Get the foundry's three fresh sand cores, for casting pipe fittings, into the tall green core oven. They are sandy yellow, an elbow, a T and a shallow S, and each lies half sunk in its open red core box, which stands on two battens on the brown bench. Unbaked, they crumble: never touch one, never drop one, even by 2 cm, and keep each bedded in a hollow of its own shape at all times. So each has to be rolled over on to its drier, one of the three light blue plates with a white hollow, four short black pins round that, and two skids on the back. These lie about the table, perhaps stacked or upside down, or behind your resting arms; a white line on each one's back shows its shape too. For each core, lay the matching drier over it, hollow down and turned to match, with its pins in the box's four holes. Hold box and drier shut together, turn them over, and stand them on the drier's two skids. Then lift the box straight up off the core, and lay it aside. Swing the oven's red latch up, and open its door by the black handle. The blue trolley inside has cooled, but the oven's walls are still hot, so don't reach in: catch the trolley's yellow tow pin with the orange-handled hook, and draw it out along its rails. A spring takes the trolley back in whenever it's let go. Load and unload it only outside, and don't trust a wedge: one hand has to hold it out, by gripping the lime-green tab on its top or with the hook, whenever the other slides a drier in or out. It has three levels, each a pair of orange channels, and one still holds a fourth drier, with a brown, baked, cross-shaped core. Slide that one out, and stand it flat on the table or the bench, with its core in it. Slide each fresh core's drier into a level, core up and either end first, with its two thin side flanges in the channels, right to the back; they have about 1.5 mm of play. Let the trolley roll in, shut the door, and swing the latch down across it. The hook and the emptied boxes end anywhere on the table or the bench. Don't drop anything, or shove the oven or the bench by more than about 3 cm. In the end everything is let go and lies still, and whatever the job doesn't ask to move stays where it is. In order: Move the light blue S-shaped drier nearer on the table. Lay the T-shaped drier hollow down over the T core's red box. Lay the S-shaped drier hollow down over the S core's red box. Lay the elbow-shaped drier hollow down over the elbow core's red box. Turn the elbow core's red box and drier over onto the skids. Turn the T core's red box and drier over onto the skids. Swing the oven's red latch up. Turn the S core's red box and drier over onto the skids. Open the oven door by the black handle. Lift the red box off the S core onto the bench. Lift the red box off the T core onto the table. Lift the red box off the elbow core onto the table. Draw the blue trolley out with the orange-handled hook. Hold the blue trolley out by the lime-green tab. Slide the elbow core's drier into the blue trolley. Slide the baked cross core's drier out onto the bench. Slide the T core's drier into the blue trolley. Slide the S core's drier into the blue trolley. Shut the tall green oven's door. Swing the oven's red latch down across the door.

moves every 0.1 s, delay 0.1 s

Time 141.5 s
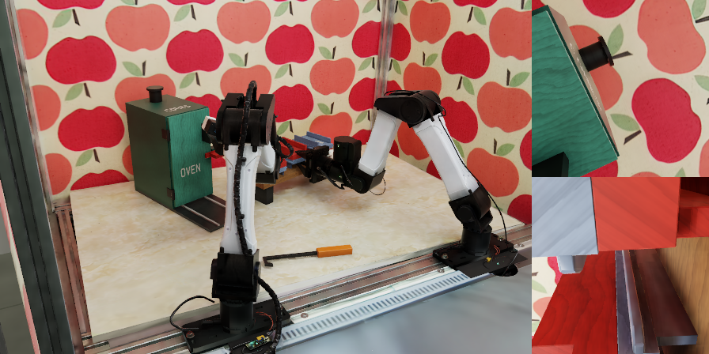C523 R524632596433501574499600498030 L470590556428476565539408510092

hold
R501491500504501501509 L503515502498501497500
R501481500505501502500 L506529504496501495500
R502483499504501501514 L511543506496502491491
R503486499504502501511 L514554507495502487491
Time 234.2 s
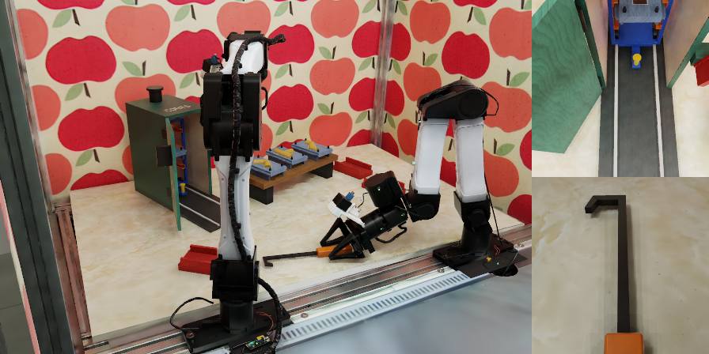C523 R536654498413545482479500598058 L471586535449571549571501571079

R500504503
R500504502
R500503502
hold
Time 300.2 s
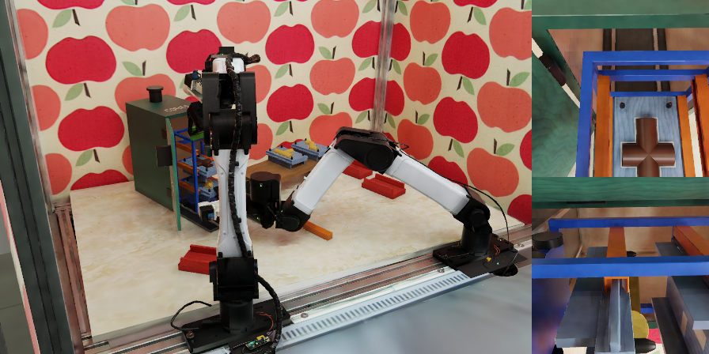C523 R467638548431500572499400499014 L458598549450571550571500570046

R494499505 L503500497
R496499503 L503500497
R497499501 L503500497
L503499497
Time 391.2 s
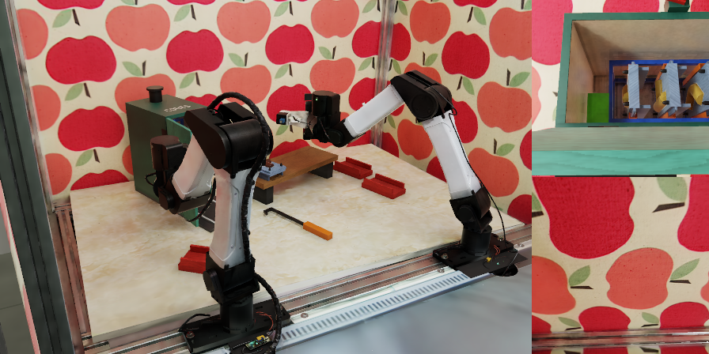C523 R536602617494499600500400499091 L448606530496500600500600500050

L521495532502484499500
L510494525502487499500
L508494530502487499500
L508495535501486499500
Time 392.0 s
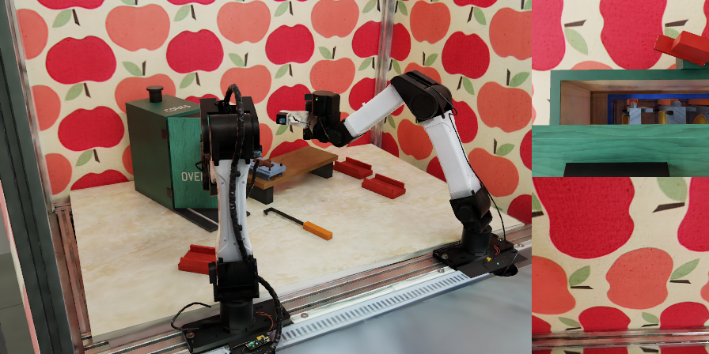C523 R536602617494499600500400499091 L465606551472500596501600500050

L492503532498487500500
L492503531498489500500
L489503527498488500500
L488503523498487500500
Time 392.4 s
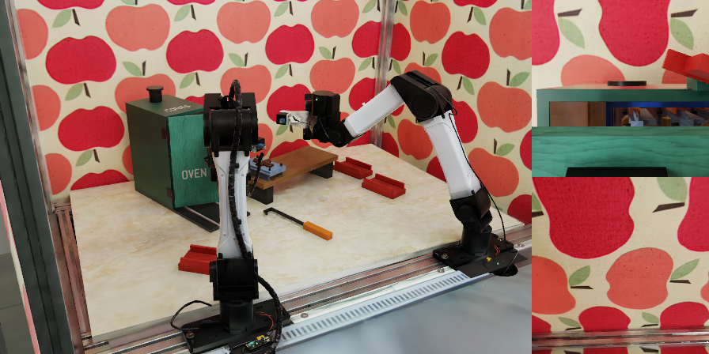C523 R536602617494499600500400499091 L465606559463500593501600501050

L490503519498489500500
L488504516497486500500
L488504514497484500500
L488504513497486500500
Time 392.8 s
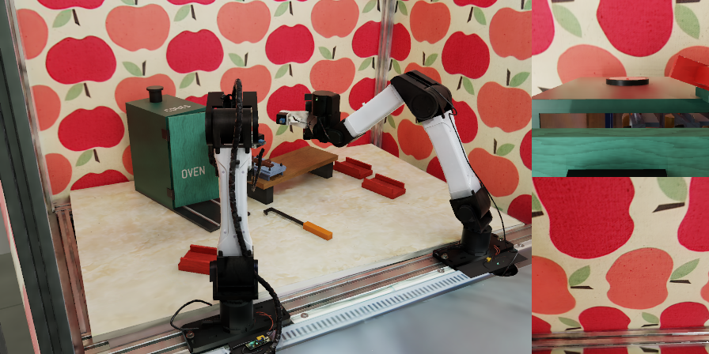C523 R536602617494499600500400499091 L464606564454500589501600501050

L488504512498486500500
L489504510498488500500
L489503511498487500500
L490503510498490500500
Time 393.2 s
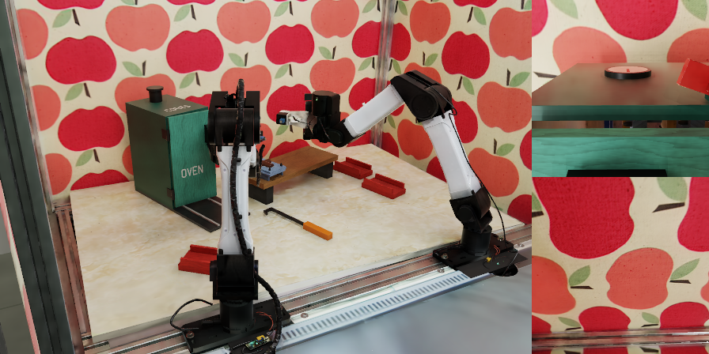C523 R536602617494499600500400499091 L463606567444500583501600501050

L492502510498491500500
L493502511498493500500
L494501511499493500500
L495501509499495500500
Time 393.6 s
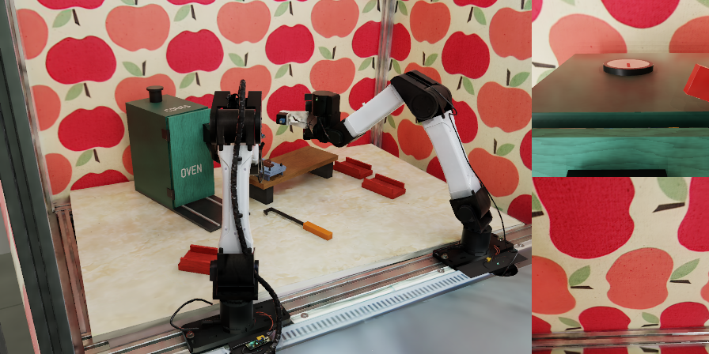C523 R536602617494499600500400499091 L462606569438500578501600501050

L495501507499497500500
L496501506
L497501507
L497501507
L497501507
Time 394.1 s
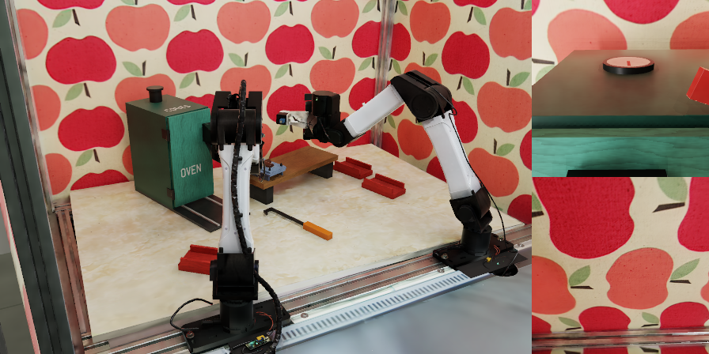C523 R536602617494499600500400499091 L461606570436500577501600501050

L497501505
L498501503
L499501503
L499501503
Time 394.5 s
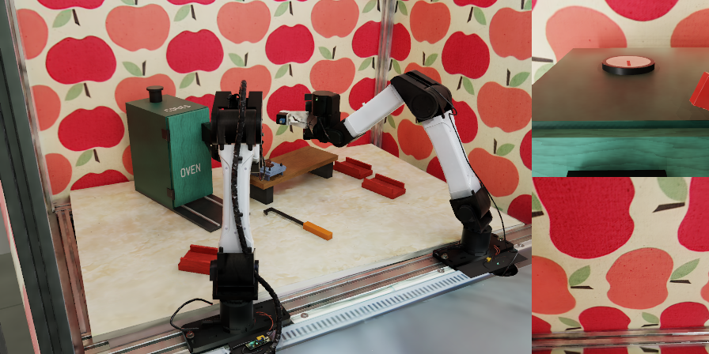C523 R536602617494499600500400499091 L461606570435500576501600500050

L500494501502499500514
L501487500505498500507
L501487499505498500519
L501488498506499500513
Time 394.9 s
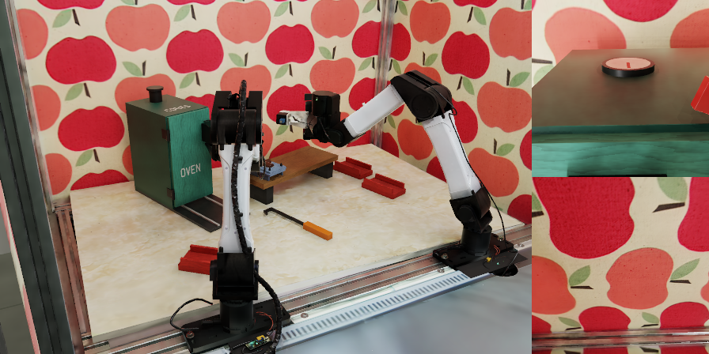C523 R536602617494499600500400499091 L461605571435500576500600500062

L500490498505499500509
L500490498505499500500
L501490498505499500500
L501490498505499500500
L501486496507499500518
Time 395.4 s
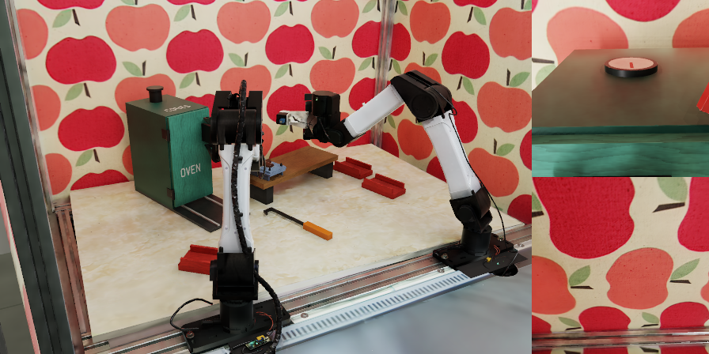C523 R536602617494499600500400499091 L461605571435500576500600500073

L501482494508499500518
L503484492507499500511
L505488489505499499500
L511490483505499499500
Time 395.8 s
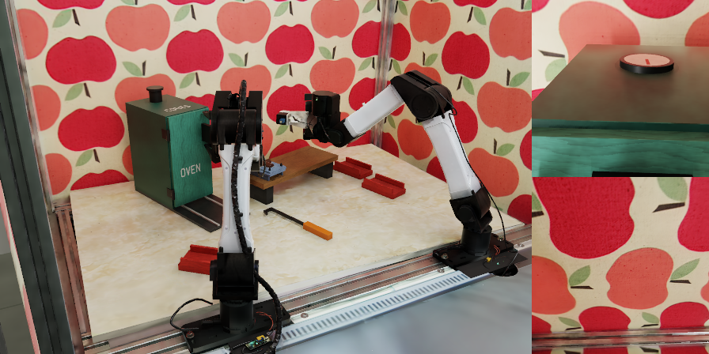C523 R536602617494499600500400499091 L460602571433497575500600505091

L516493476504499498500
L522492468505500497500
L524489464506499497500
L521496471508499494500
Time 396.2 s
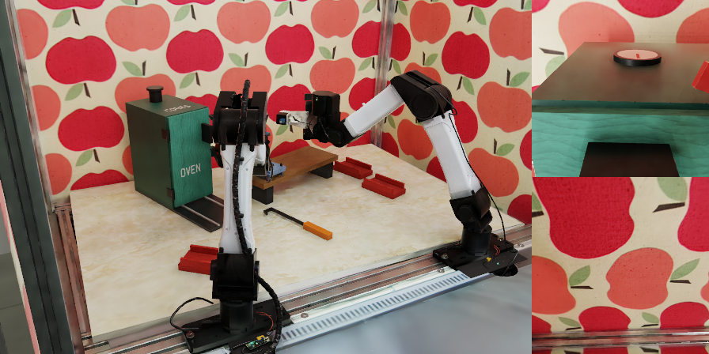C523 R536602617494499600500400499091 L466604565434497575500600504092

L516505480508499492500
L510506490513499488495
L507502495517499485495
L508504497520500481494
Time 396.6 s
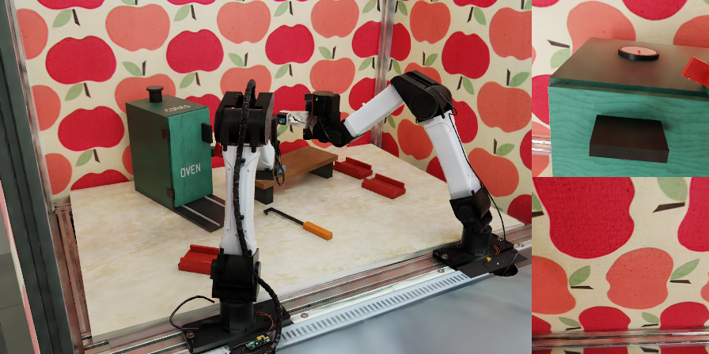C523 R536602617494499600500400499091 L472604561433496574507599512089

L509511499521500480494
L510514499521500479494
L511514500522500478494
L510514499521500478494
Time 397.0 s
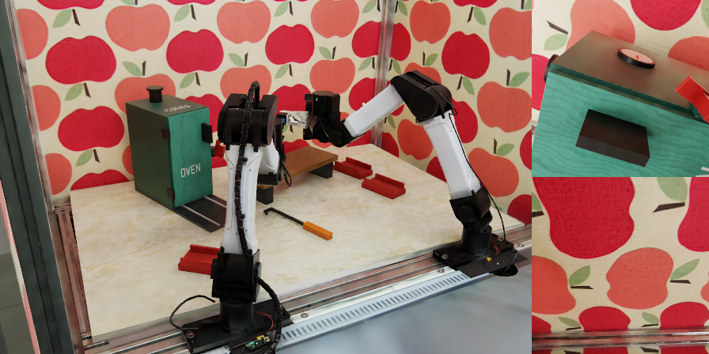C523 R536602617494499600500400499091 L474607561432495573524593529081

L510513500521501478494
L509514500520501478494
L509515501520501478494
L509516501519500478494
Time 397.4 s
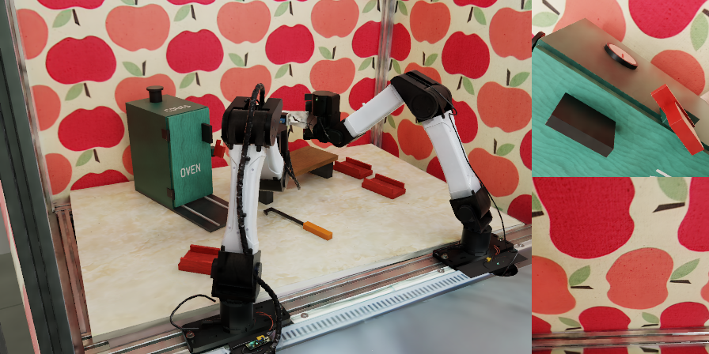C523 R536602617494499600500400499091 L477611561431496572541580544072

L510517501519500479494
L510517501519500479494
L510517501518500479494
L509516501517500480494
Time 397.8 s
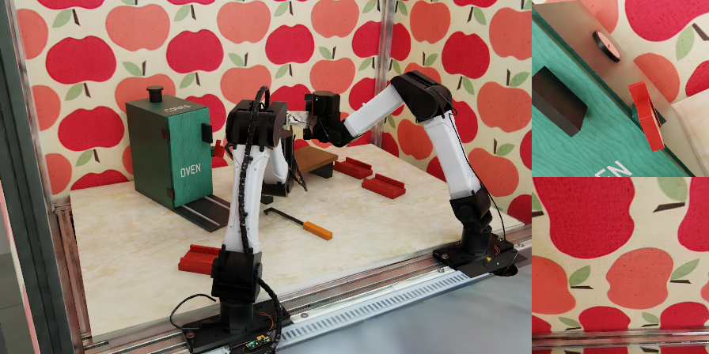C523 R536602617494499600500400499091 L480616561430498572555562556064

L509514501516500481494
L505513503514500484494
L501513505511500487500
L497510506507500491500
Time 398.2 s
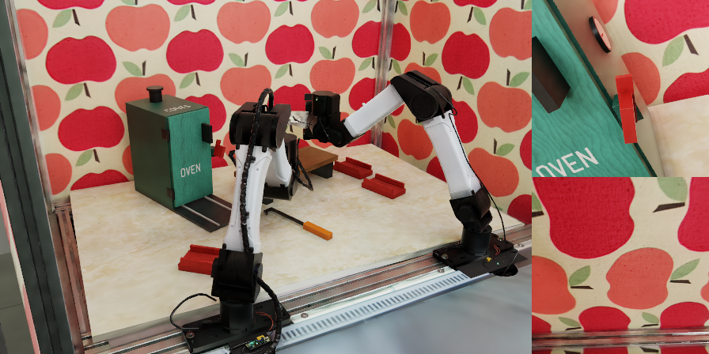C523 R536602617494499600500400499091 L482619562430499571564544563056

L495507506504500495500
L494505507501501497500
L494505506
L492506505
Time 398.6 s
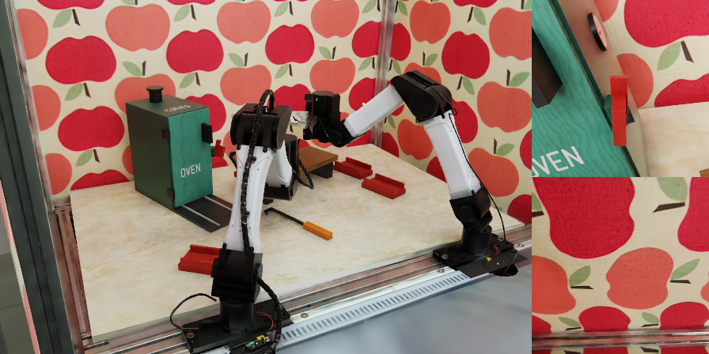C523 R536602617494499600500400499091 L482620564430499571566535566055

L492507506498500500500
L493508505
L494509504497500500500
L496509502497501500500
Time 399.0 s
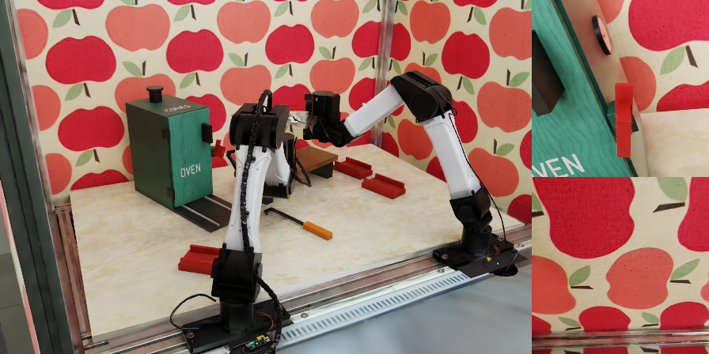C523 R536602617494499600500400499091 L480619565429498570566532568055

L497508502497501500500
L498508502497501501500
L497508502496501501500
L498507502497501501500
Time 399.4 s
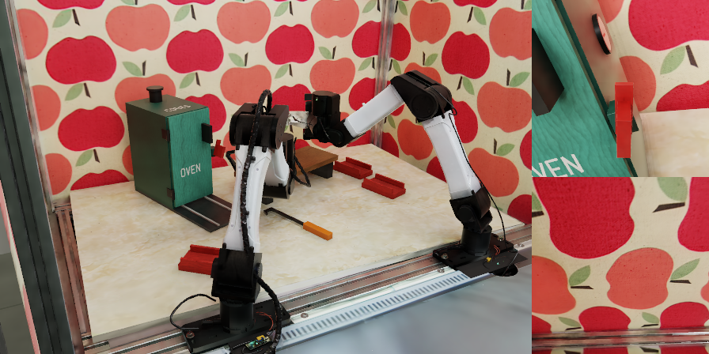C523 R536602617494499600500400499091 L480620565429498571566532567055

L499505501
L500504500
L500502500
hold
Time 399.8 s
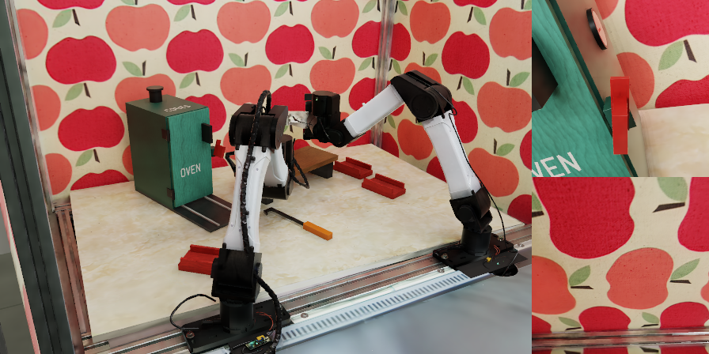C523 R536602617494499600500400499091 L480621566430499571567534566055

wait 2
L495502505499500500500
L491503511498501500500
L485502517
L482499521
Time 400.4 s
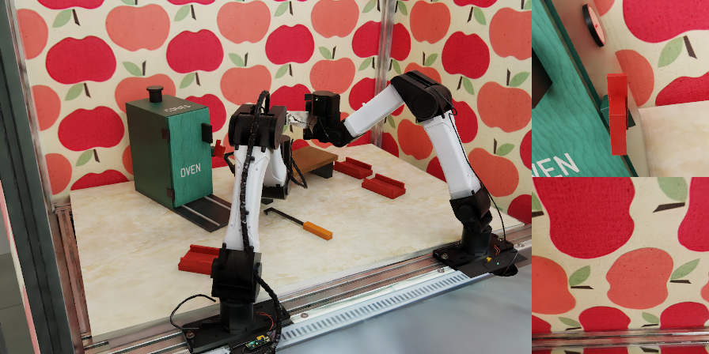C523 R536602617494499600500400499091 L478622567430500571567536565055

L488498516
L491498515
L493498513
L493497514
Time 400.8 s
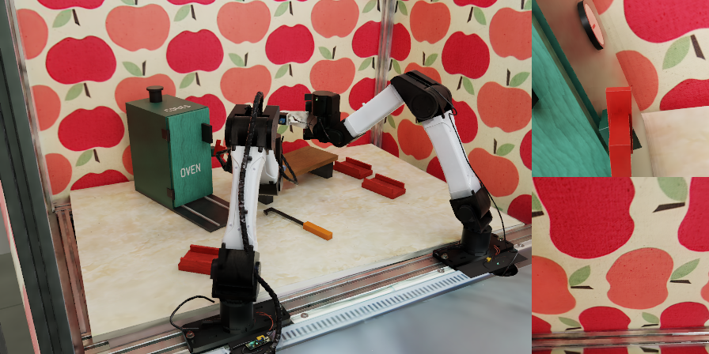C523 R536602617494499600500400499091 L473623572430501571567537565055

L492496512
L493496510502500499500
L495496508
L495496508503500499500
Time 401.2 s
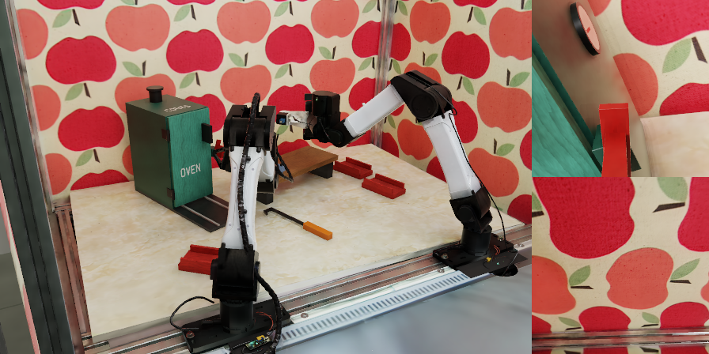C523 R536602617494499600500400499091 L470623575430502571567537565055

L494495507503499499500
L493494507503499499500
L496494505503499499500
L499494504
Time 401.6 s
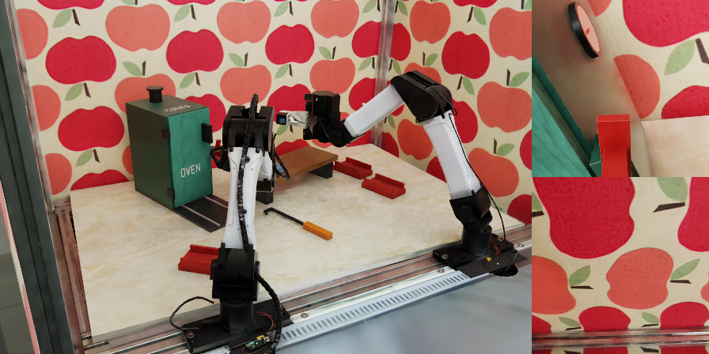C523 R536602617494499600500400499091 L468623577429501571566536565055

L501495503
L501496502
L501496502
L501495502
L501496502
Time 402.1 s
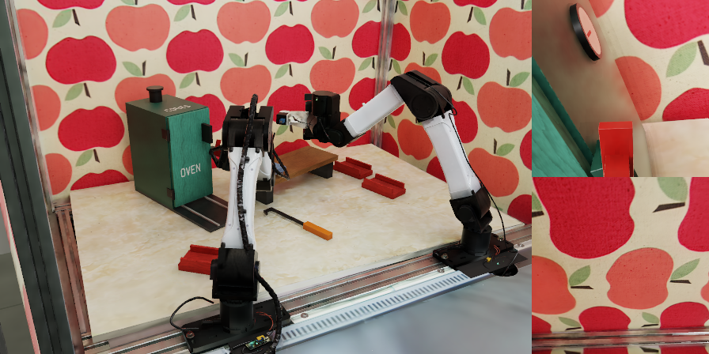C523 R536602617494499600500400499091 L467623578429501571566536566055

L501497501
hold
hold
hold
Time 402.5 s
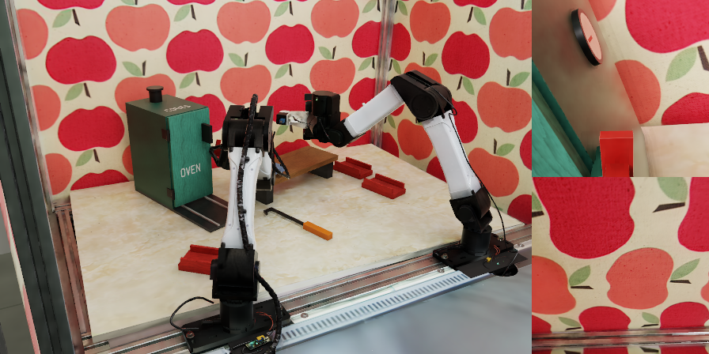C523 R536602617494499600500400499091 L467622578429501571566534566055

L501499500500501500460
L501499500500501500460
L500499500500500500470
L500499499500500500489
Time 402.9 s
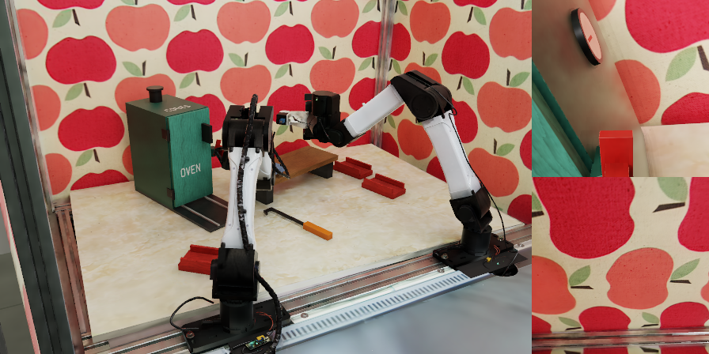C523 R536602617494499600500400499091 L467622578429501571567534566013

hold
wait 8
L500497499503500498491
L500494498506500495490
L499494498510500492491
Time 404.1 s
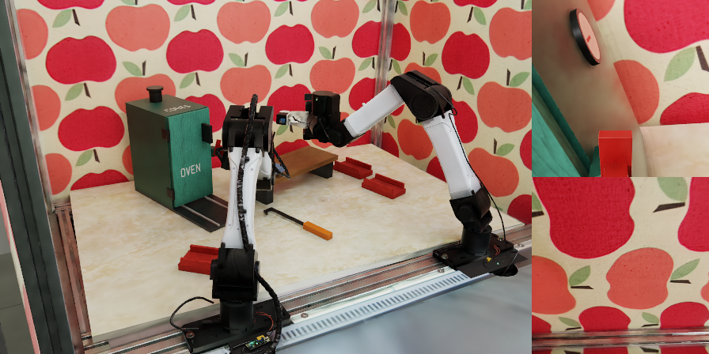C523 R536602617494499600500400499091 L468622578430501571567534566010

L499494497513501489491
L499494497517501485491
L499494497519501483491
L498494496521500481491
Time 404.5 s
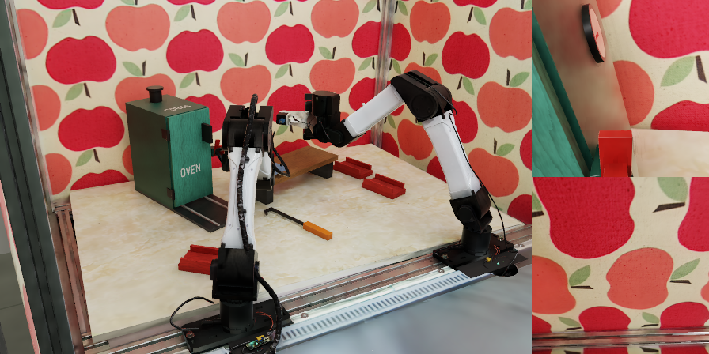C523 R536602617494499600500400499091 L467622578430501571570519569010

L498494496522500480491
L498494496522500480491
L498494496522500480491
L498495496522500480491
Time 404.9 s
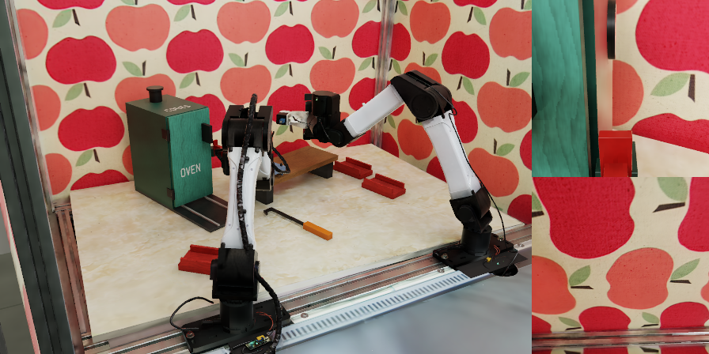C523 R536602617494499600500400499091 L467622578430501571571493570010

L498495496522500480491
L498495496523500480491
L498495496523500480491
L498495496522500479491
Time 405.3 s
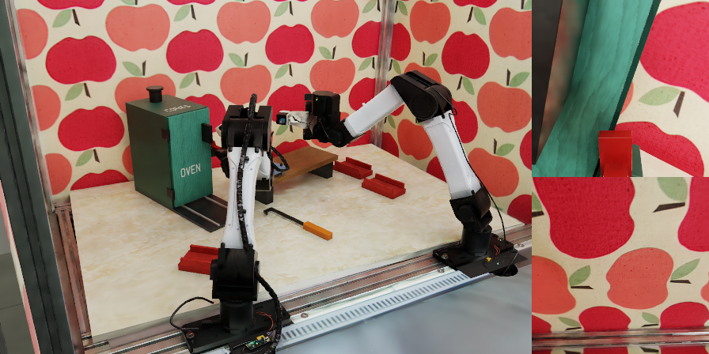C523 R536602617494499600500400499091 L467622578430501571568470567010

L498495496522500479491
L498498496521500480491
L498501496519500482491
L498502497514499486491
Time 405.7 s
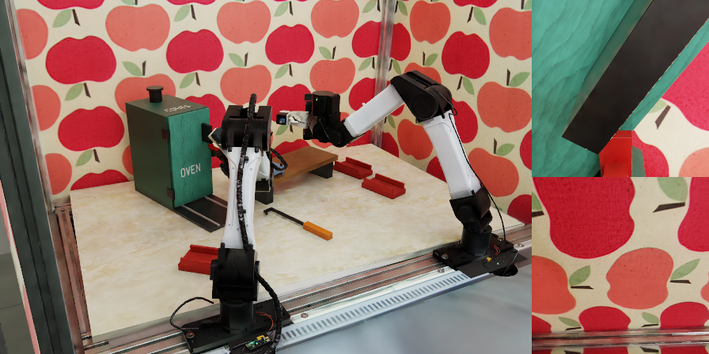C523 R536602617494499600500400499091 L467622577430501571558441557010

L498502497515499485491
L498502496516499484491
L498502496518499482491
L498502496519499481491
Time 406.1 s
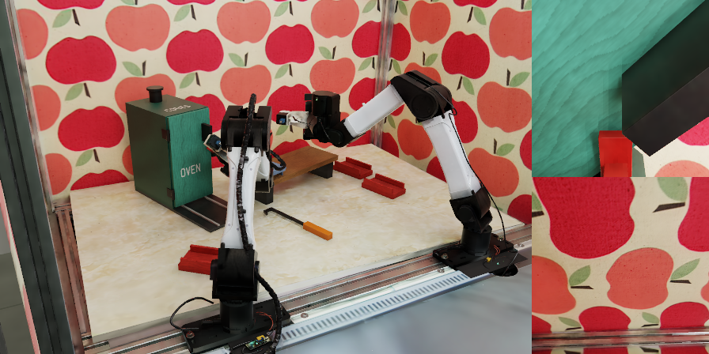C523 R536602617494499600500400499091 L467622577430501572547425547010

L498503496519499481491
L498503496520499480491
L498503496520499480491
L498503496520499480491
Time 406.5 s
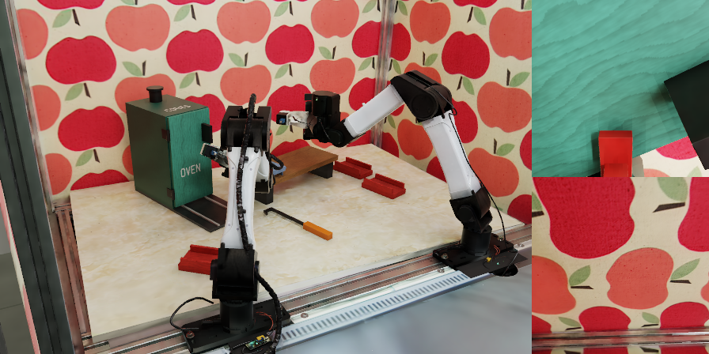C523 R536602617494499600500400499091 L466622577430501572533412533010

L498503497520499480491
L498503497520499480491
L498503497518499482491
L498503497517498483490
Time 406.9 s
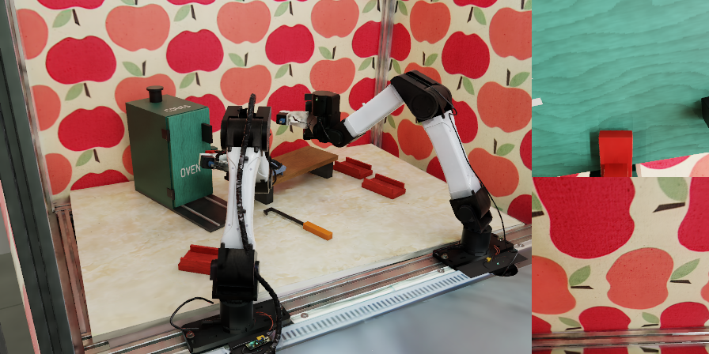C523 R536602617494499600500400499091 L466623577431501572512402514010

L499502497514498486490
L499502498512498489490
L499502498508498493490
L498502498505498496490
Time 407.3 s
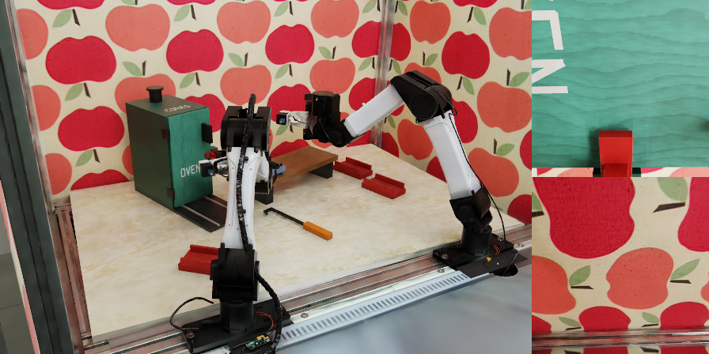C523 R536602617494499600500400499091 L466623577431501572499400501010

L498502498503498497490
L498501498503498497490
L499502498503498497490
L499502498503498497490
L498502498503498497490
L498501498503498497490
L498501498503498497490
L499501498503498497490
L498501498503498497490
L498501498503498498490
L497501498503498498490
L498501498502498498490
L498501498502498498490
L498501498502498498490
L498501498502498498490
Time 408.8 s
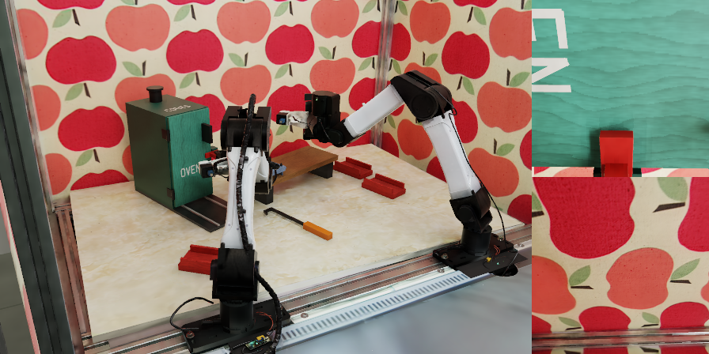C523 R536602617494499600500400499091 L466623577431501572498400500010

L498501498
L498501498
L503500503496502503514
L508500509491506508508
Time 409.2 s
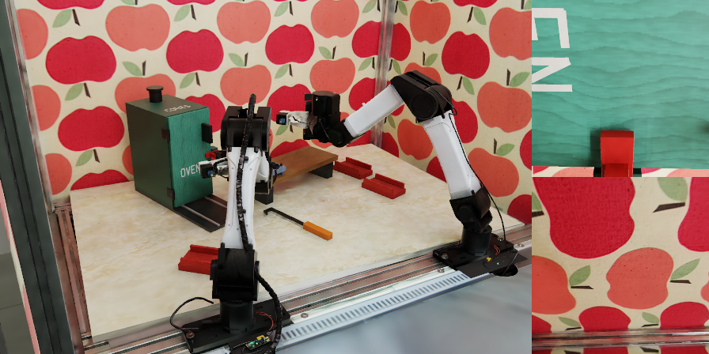C523 R536602617494499600500400499091 L466623577431501572496400499011

L509494508490506511522
L513488510486509515514
L516487509486509516515
L518488508486510515506
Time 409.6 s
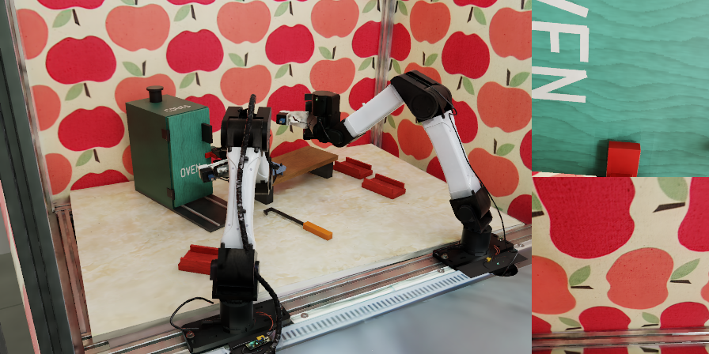C523 R536602617494499600500400499091 L465623576428501569492400494035

L522488504486510515500
L525488499486510515500
L528489492486509515500
L528486490487509515500
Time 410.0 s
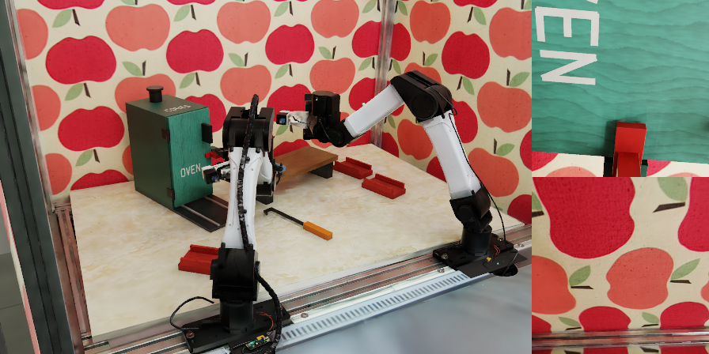C523 R536602617494499600500400499091 L468625574428502570493400495039

L524481494488509515500
L519481495490507513500
L515483495491506511500
L514487494491506510500
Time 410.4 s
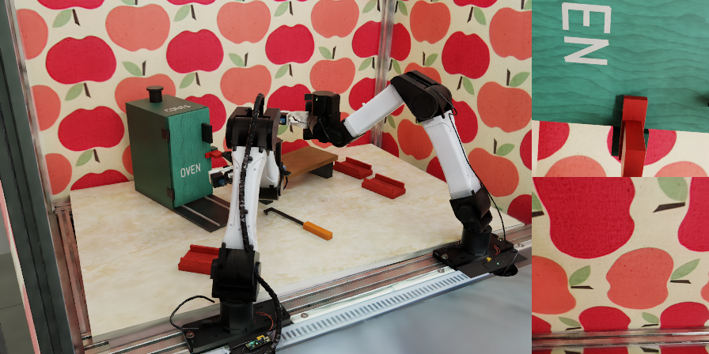C523 R536602617494499600500400499091 L473625570428502569492400495039

L514488496491507510500
L513488498492507509500
L512488499492507509500
L512488499492507508500
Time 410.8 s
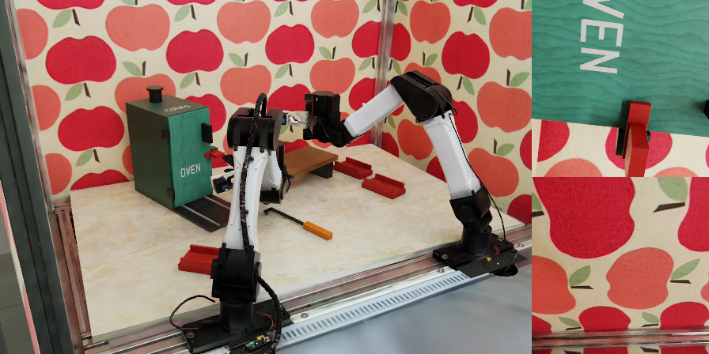C523 R536602617494499600500400499091 L473626567426502567490401492039

L512489499492507508500
L512488502491508509500
L512486504489509511500
L512486506488509512500
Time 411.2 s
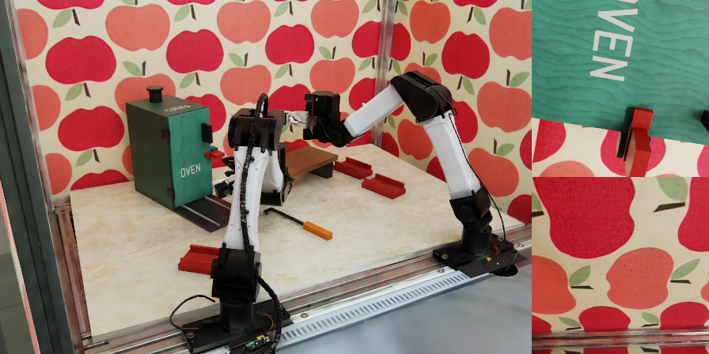C523 R536602617494499600500400499091 L474627564424502565486402487039

L511486507487509512500
L512486507487510513500
L512486508486510513500
L511489508486510513500
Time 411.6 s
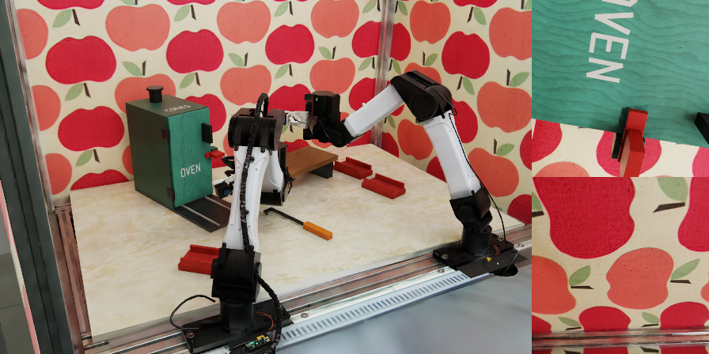C523 R536602617494499600500400499091 L473626564424501565486402485039

L510494509486509512500
L508502508486507512500
L506506506487505510500
L503505503489503509500
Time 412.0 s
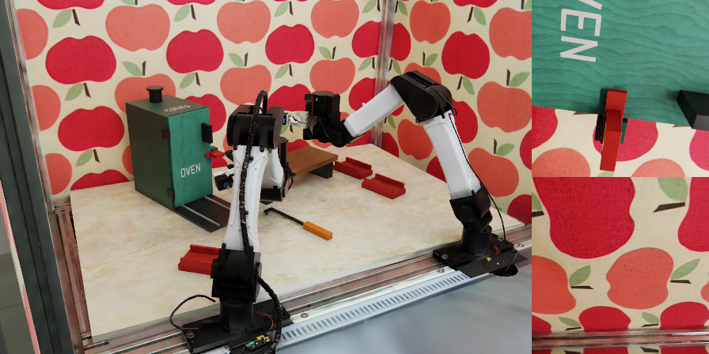C523 R536602617494499600500400499091 L476622565428500569489401489039

L501504501491501507500
L500502500494500506500
L499501500496499504500
hold
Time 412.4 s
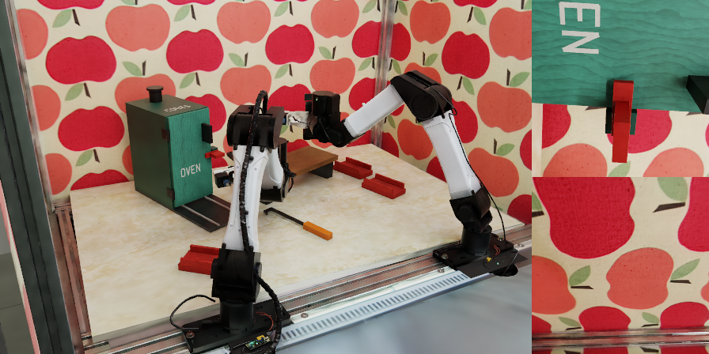C523 R536602617494499600500400499091 L477623566430502571495400497039

hold
hold
hold
hold
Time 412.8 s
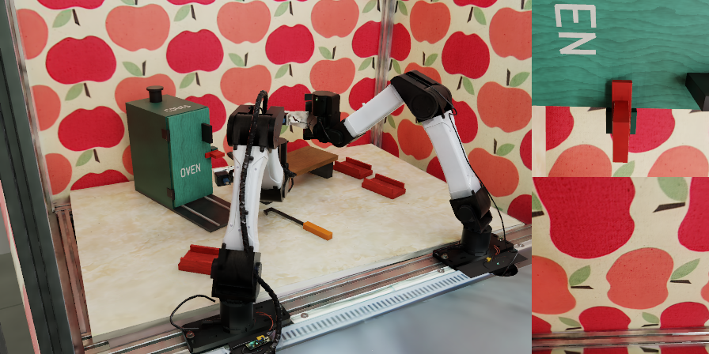C523 R536602617494499600500400499091 L476623566430502571497400499039

hold
hold
hold
hold
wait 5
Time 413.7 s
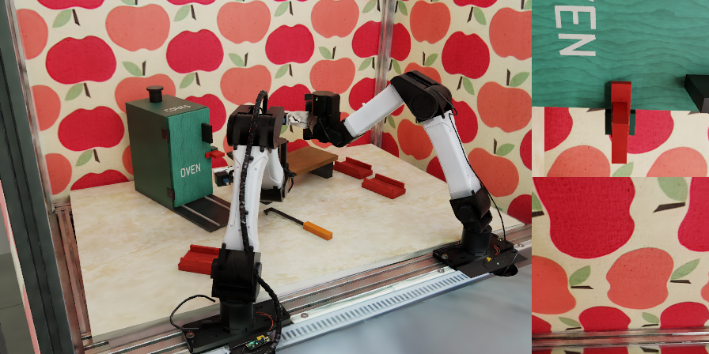C523 R536602617494499600500400499091 L476623566430501571496400498039

done
